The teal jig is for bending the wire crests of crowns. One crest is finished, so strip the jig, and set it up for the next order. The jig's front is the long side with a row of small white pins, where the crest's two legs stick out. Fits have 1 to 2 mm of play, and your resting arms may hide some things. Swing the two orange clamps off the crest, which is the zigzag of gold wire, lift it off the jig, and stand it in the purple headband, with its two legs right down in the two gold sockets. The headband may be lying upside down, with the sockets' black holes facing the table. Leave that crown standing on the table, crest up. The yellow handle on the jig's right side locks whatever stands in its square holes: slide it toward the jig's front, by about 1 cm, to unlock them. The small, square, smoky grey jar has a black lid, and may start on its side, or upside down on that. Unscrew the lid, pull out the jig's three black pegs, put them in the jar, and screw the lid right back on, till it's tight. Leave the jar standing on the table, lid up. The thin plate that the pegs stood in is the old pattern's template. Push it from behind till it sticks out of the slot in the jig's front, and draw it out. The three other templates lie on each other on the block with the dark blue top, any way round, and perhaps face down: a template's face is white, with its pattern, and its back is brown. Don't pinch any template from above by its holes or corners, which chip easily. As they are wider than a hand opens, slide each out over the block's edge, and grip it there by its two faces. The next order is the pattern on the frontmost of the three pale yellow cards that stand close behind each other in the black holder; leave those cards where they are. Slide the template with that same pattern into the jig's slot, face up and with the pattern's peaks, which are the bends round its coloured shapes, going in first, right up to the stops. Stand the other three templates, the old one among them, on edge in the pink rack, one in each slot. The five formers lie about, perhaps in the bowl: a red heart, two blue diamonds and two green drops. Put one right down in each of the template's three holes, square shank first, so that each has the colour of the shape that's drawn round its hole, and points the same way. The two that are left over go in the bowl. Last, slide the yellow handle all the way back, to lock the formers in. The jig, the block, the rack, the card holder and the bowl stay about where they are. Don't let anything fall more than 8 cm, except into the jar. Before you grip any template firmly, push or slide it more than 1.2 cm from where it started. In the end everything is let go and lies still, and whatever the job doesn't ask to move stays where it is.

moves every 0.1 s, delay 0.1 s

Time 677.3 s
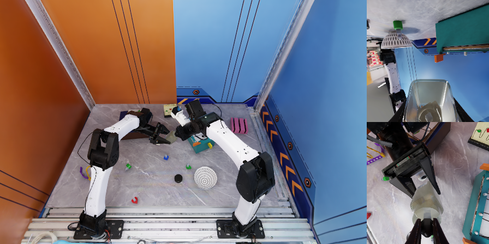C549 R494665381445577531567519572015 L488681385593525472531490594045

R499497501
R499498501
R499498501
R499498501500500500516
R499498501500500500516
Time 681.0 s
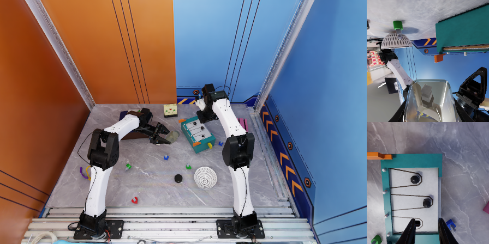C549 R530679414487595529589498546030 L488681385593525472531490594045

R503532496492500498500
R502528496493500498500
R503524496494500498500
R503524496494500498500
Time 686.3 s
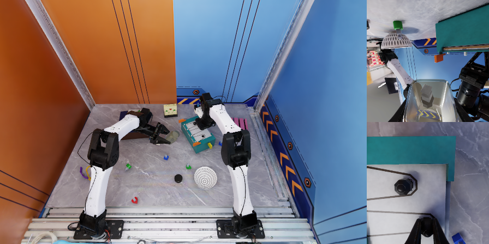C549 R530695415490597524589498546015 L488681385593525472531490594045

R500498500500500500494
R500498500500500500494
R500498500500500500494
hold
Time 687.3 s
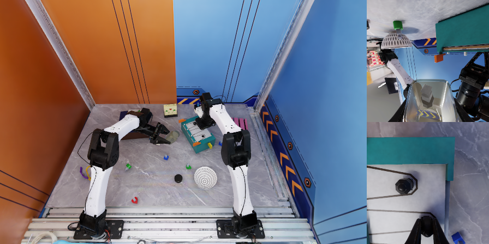C549 R530694415490597524589498546015 L488681385593525472531490594045

R503484488495500498490
R504487485493500498490
R501486490494500499490
R498484496496499501490
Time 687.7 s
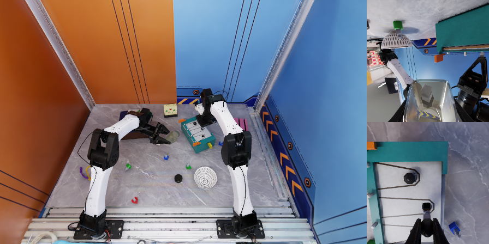C549 R530684413490597523589498546015 L488681385593525472531490594045

R491481499500498504490
R485482498501496507490
R475474489503494511490
R467458484507492514490
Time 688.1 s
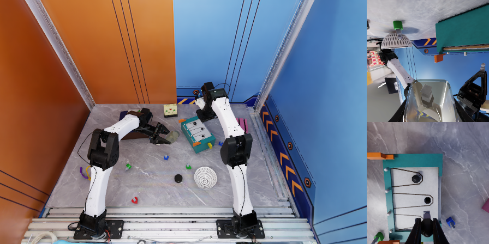C549 R528675413486595527588500547015 L488681385593525472531490594045

R459447475510490517490
R455436471515489520490
R454440467516488522490
R453448468516488523490
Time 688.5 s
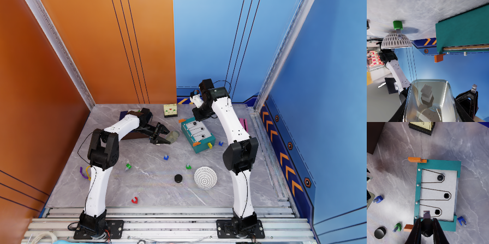C549 R518659402470590533583507555015 L488681385593525472531490594045

R455464472515489522490
R457474476514489520490
R465483485512491516490
R469490485510492515490
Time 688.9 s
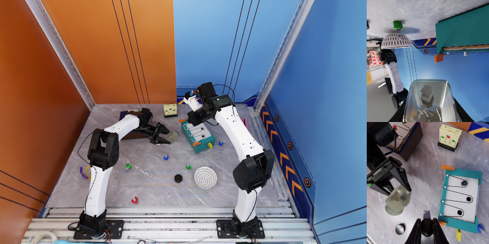C549 R507651390454580538576513564015 L488681385593525472531490594045

R471497480509492514490
R477500483506494511490
R479499487506494510490
R481500493506495509490
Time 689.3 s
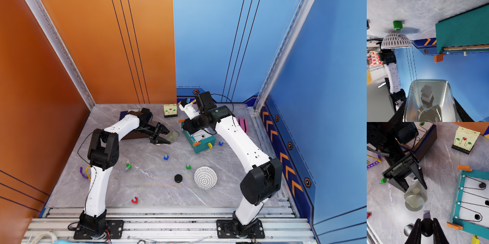C549 R502654383446575538571516569015 L488681385593525472531490594045

R483510493504496507490
R484513495502496505490
R487506500502497505490
R490499503503498505490
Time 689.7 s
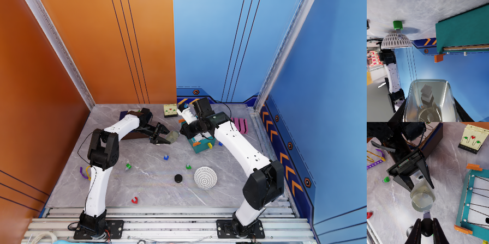C549 R500658380445575536569518570015 L488681385593525472531490594045

R491496505504498505490
R491495505504498505490
R490500505504498505490
R488504505503498505490
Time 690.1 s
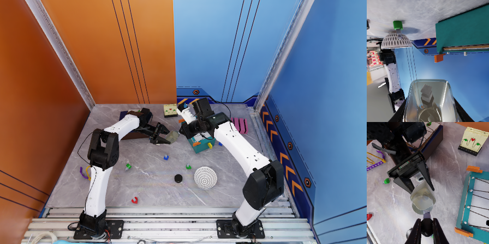C549 R499657381444574538570517570015 L488681385593525472531490594045

R487509505503498504490
R487509505502498504490
R488508505502498504490
R489509505502498503490
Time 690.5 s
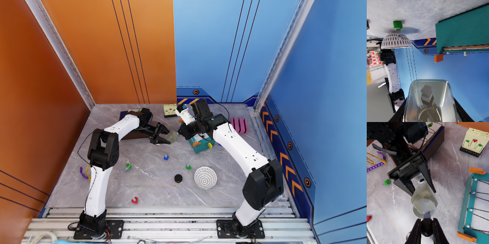C549 R497659381443573538569517570015 L488681385593525472531490594045

R489512505501498503490
R489514504
R490516505
R490515505500498502490
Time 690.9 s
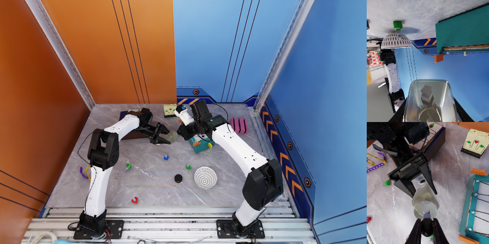C549 R496660381442572538569518571015 L488681385593525472531490594045

R491512505
R492510505
R492509505
R493510505
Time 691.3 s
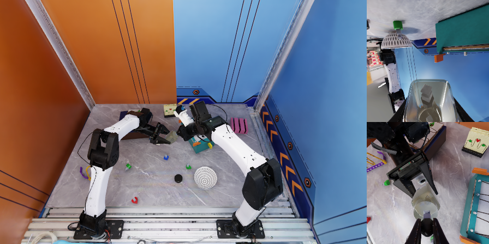C549 R496661381442572538568518571015 L488681385593525472531490594045

R493509504
R495506502
R496500501
R498498500
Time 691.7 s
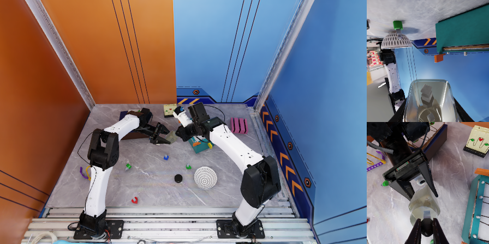C549 R494664382441572537567518571015 L488681385593525472531490594045

hold
hold
hold
hold
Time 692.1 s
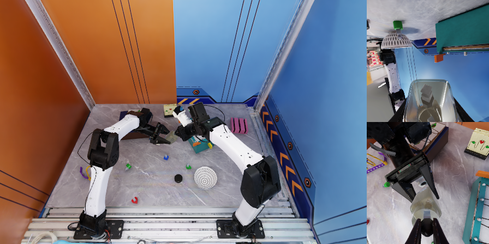C549 R494663382440571537567519572015 L488681385593525472531490594045

hold
R501500499500501499516
R501500499500501499516
R501500499500501499513
hold
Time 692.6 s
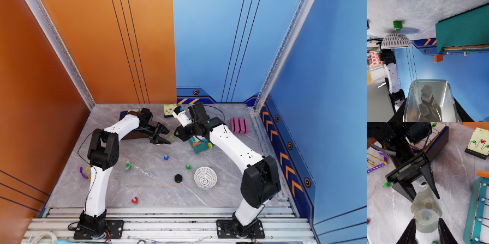C549 R493663382440571537567519572029 L488681385593525472531490594045

R502500500
R502500500
R503503496498500498500
R505506492496499497500
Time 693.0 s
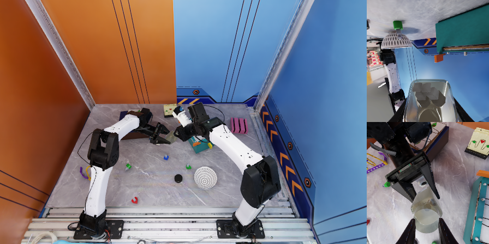C549 R493664382440571537567519572030 L488681385593525472531490594045

R510496491497499497500
R515484493499500497500
R521481500500502496500
R524477507501503494500
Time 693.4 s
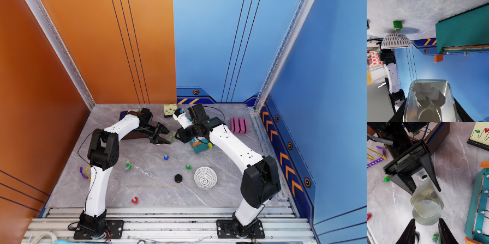C549 R496665379443576533568521570030 L488681385593525472531490594045

R527482521502506492500
R528492530501507490500
R525504533499507489500
R526517534497508488500
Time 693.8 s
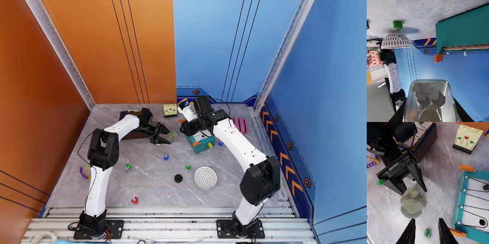C549 R503660388450578539574514566030 L488681385593525472531490594045

R526520534496508488500
R525517534497508488500
R526517536498508489500
R526519535498508489500
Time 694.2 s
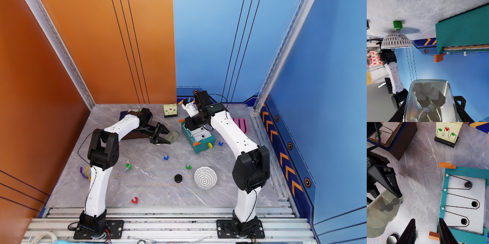C549 R509666398462584539581509558030 L488681385593525472531490594045

R525521533498507489500
R524523534498507490500
R522525533498507490500
R521524531498506491500
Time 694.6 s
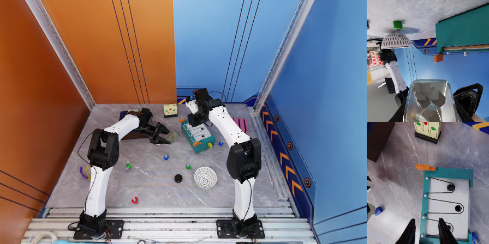C549 R515674409473588540586503552030 L488681385593525472531490594045

R518522527499505493500
R515518522499504494500
R513514519499503496500
R510511517500502497500
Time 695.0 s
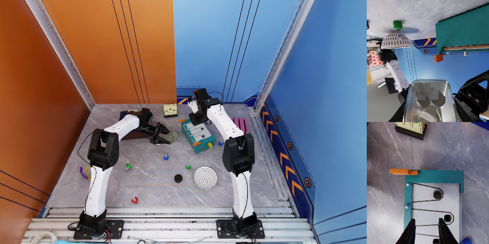C549 R518681416479590540588499547030 L488681385593525472531490594045

R509509513500502497500
R507509509500501497500
R505508509
R504508509
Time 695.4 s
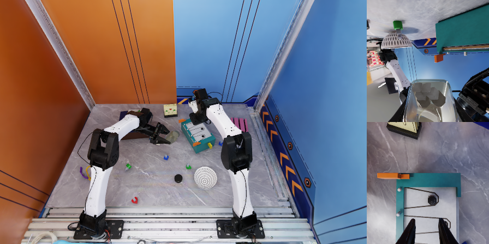C549 R519683417481590539589498546030 L488681385593525472531490594045

R503510509500500499500
R502511509
R503510508
R503506508
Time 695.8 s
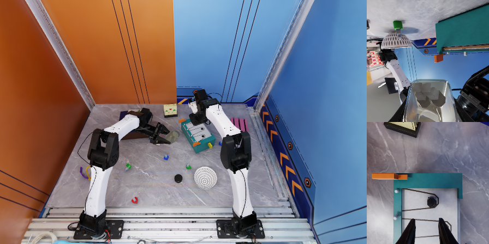C549 R519686418482591538589498546030 L488681385593525472531490594045

R503503507
R503503507
R503503506
R503503506
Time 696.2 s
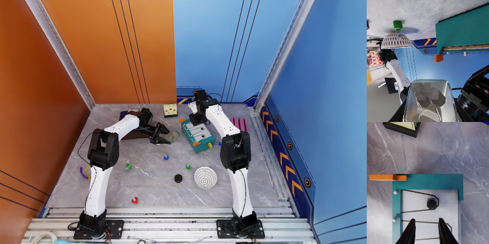C549 R519686419482590538589498546030 L488681385593525472531490594045

R503502505
R503500505
R502498503
R500497502
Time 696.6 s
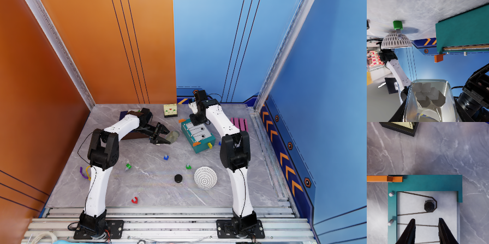C549 R520687420482590539589498546030 L488681385593525472531490594045

hold
hold
hold
hold
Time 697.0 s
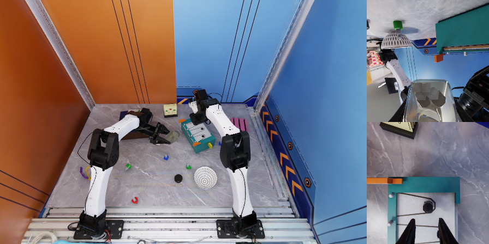C549 R520686420482590539589497546030 L488681385593525472531490594045

hold
R499506503
R498511506500501500500
R497513507
R497513506
R497510505
R497507505
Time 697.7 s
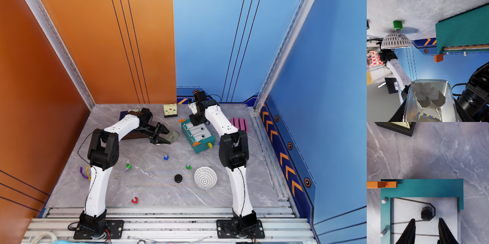C549 R520691422483591539589497546030 L488681385593525472531490594045

R497508504
R498511503
R498512502
R499511500
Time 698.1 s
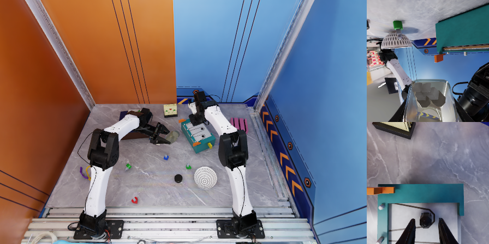C549 R519692424482590540589497546030 L488681385593525472531490594045

R499510498
R499509497
R500509497
R500509496
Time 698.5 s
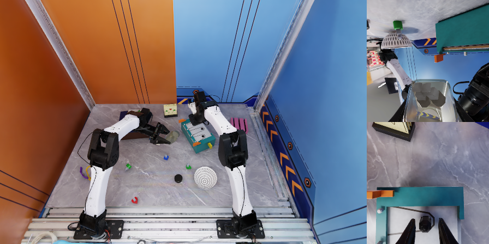C549 R519692424482589541589497546030 L488681385593525472531490594045

R500509496
R500508496
R500505498
hold
hold
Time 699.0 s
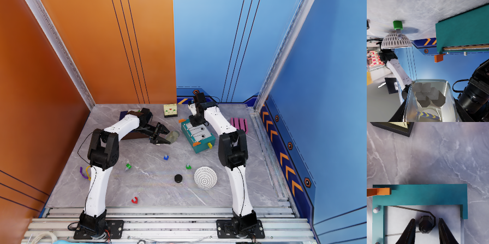C549 R519694424483590540589497546030 L488681385593525472531490594045

R500501500499500499492
R500501500499500499492
R500500500499500499484
R500497500500500500486
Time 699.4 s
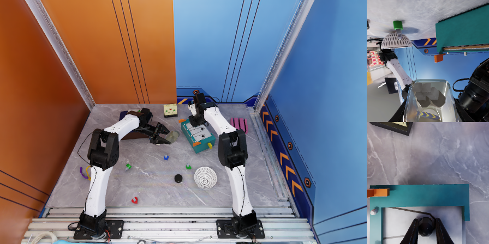C549 R519695424483590539589497545017 L488681385593525472531490594045

R500497499500500500488
R500497499500500500490
R500497499500500500494
R500497499500500500494
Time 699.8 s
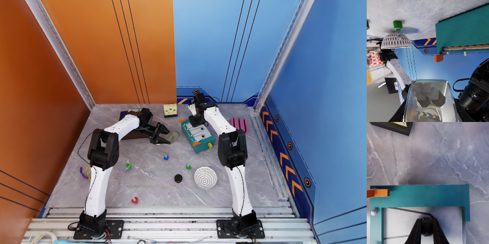C549 R519695424483590539589498545015 L488681385593525472531490594045

R500497500500500500494
R500497499
R500498499
hold
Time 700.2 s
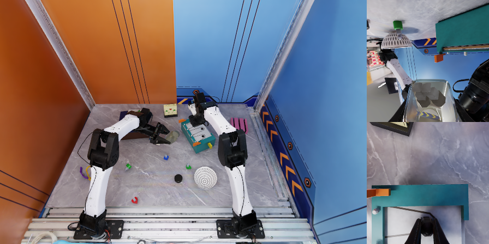C549 R519694424483590539589498545015 L488681385593525472531490594045

hold
R501493495498500499490
R503487490495500499490
R504481487494500498490
R504482485493500498490
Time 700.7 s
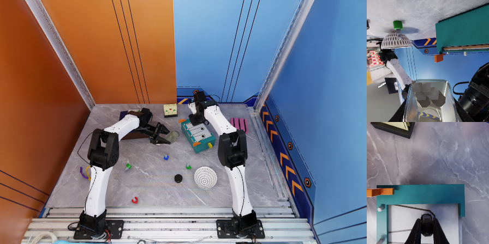C549 R519689423483591539589498545016 L488681385593525472531490594045

R501481492495499500490
R496477500499498502490
R489465502504497506490
R484456498508495509490
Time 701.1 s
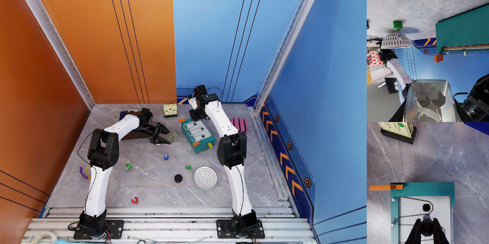C549 R519679423482590540589498546016 L488681385593525472531490594045

R479449483509493513490
R475437470511491516490
R471424460515489519490
R475432475516491517490
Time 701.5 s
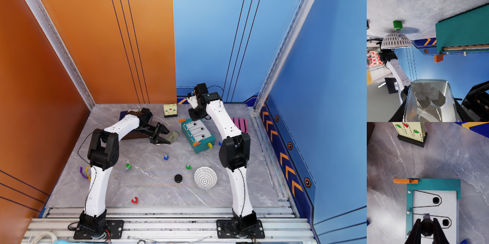C549 R515670414473588540586504550015 L488681385593525472531490594045

R474438475516491518490
R475454476514491517490
R475465469512491516490
R475462472513491516490
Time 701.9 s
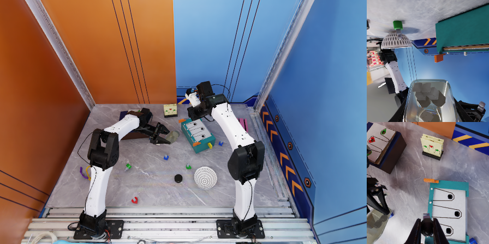C549 R510659404460580545582510557015 L488681385593525472531490594045

R474459471515491518490
R475460470516490519490
R479467475514491516490
R479475474513491515490
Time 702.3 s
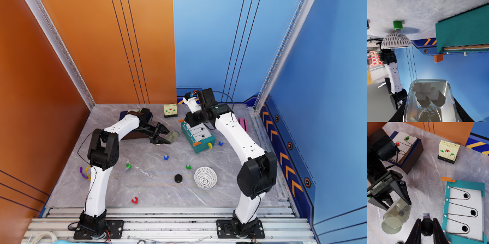C549 R505653393447571547576515563015 L488681385593525472531490594045

R480484471512492514490
R484490472510493512490
R485490478509494511490
R487490484510495510490
